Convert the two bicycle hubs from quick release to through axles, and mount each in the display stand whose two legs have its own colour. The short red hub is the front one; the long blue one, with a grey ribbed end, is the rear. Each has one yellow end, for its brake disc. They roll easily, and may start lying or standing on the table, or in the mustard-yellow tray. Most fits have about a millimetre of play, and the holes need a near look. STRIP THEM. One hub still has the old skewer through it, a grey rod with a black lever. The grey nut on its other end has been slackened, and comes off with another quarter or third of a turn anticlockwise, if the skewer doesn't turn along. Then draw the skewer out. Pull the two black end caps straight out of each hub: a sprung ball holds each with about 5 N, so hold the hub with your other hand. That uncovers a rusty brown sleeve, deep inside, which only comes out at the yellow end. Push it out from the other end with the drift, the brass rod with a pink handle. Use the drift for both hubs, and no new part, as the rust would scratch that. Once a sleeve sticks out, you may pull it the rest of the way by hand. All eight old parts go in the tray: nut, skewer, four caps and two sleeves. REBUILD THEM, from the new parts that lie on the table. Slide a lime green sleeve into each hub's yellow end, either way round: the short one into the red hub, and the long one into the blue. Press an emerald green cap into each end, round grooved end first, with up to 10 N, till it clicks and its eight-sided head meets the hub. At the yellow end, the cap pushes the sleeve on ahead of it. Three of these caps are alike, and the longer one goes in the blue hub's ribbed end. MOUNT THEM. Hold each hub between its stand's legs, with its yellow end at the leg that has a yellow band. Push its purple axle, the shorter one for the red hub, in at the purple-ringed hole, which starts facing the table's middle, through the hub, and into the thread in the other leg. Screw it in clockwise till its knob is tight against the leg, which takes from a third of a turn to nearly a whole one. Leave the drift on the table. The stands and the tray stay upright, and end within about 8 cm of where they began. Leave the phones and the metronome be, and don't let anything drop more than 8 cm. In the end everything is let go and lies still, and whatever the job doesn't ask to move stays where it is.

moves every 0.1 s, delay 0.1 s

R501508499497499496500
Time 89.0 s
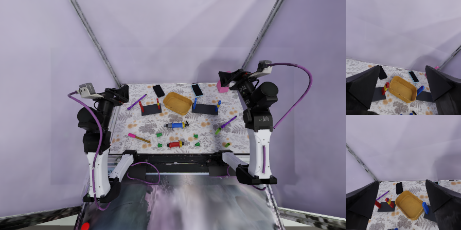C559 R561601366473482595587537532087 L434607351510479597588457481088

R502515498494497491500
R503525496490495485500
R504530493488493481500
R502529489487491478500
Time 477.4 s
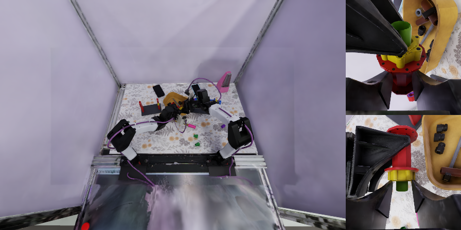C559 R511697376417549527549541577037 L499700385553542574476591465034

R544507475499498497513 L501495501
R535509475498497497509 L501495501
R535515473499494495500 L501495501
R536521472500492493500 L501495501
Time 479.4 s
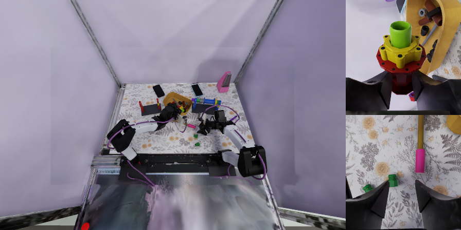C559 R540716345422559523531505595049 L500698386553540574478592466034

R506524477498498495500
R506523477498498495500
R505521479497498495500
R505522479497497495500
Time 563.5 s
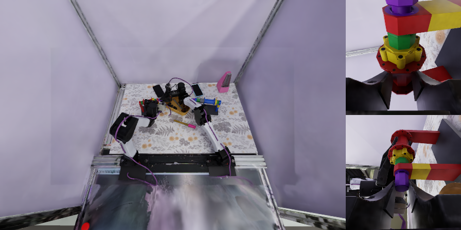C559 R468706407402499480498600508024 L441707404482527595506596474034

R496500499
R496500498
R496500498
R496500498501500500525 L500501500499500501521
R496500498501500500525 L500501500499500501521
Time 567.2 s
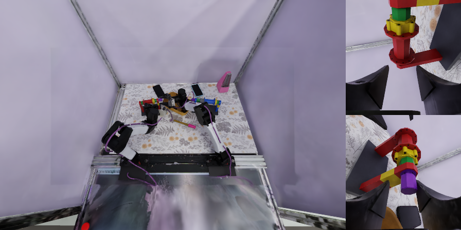C559 R465709406402500480490414550048 L444703389482528594506596473055

R511489503512501502500
R511490502506501500500
R512492502
R512493502
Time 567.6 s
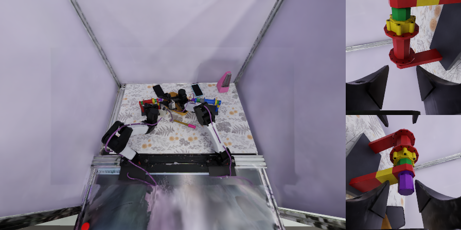C559 R465708406402499480493407535048 L444703389482528594506596473055

R510494501
R508497501
R507501502497501499500
R506506503497501499500
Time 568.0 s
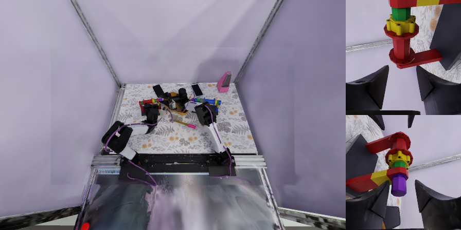C559 R466704405402500480494406533048 L444703389482528594506596473055

R504507502497500499500
R501504501
R499504499
R498503499
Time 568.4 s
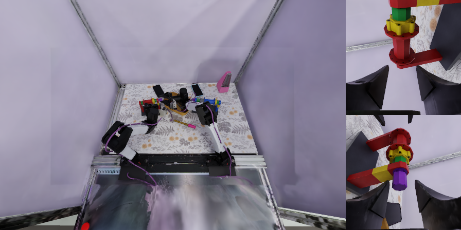C559 R468705407402500482493406535048 L444703389482528594506596473055

R498503499
R498502499
R499502499
R499502500
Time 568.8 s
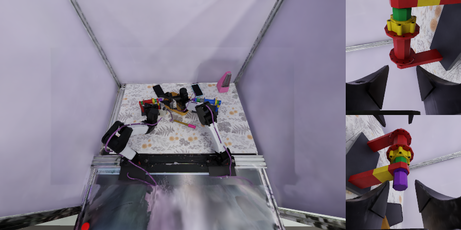C559 R468705406402500481493407536048 L444703390482528594506596473055

R499502500
R499502500
R499502501
R499501501
R499501501
R499501501
R499502500
R499503500
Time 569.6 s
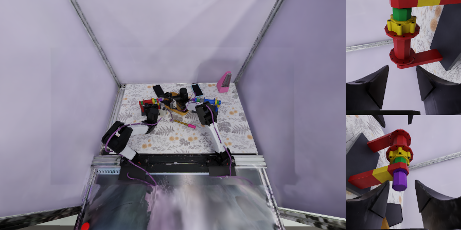C559 R468705406402500481493407536048 L444703390482528594506596473055

R499503500500500500460
R499503500500500500460
R499501500500500500464
R500498501500501500477
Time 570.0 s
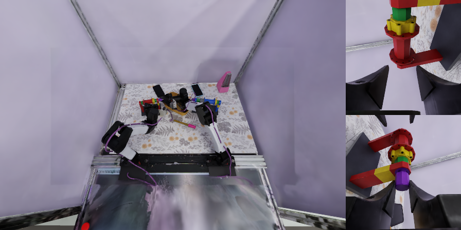C559 R468706406402500481493407536024 L444703390482528594506596473055

R500498501500501500477
R500499501500501500477
R497499499
R495498498
R493499498
R491498497
R491498497487500498490
R492499498473500495490
R492498498461500493490
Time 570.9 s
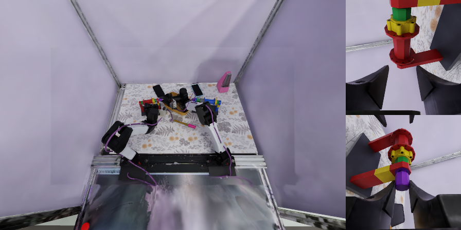C559 R468706406402500480492409540024 L444703390482528594506596473055

R492499497455500491490
R492499497452500491490
R492499498451500491490
R492499498450500490490
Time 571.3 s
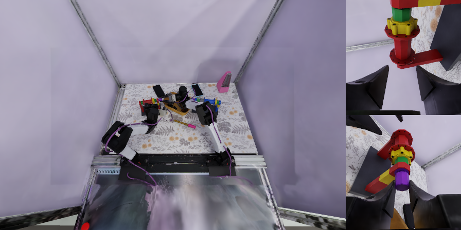C559 R468706406402500479485433572025 L444703390482527594506596473055

R493499498450501490490
R493499497449501490490
R493499497449502490490
R493498497449502490490
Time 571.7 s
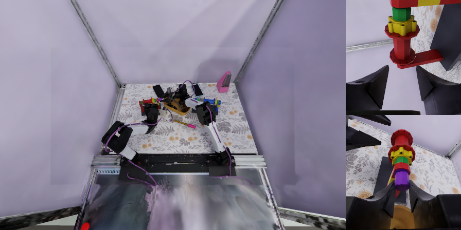C559 R468706407402500478479474594025 L444703390482527594506596473055

R493499497449501490490
R494499498449501490490
R494499498449501490490
R494498498450501489490
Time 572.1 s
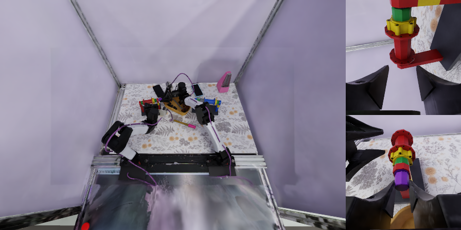C559 R467706407402499478479523595025 L444703390482527594506596473055

R494498498450502489490
R494499498450502489490
R494499499449502490490
R495499499448502490490
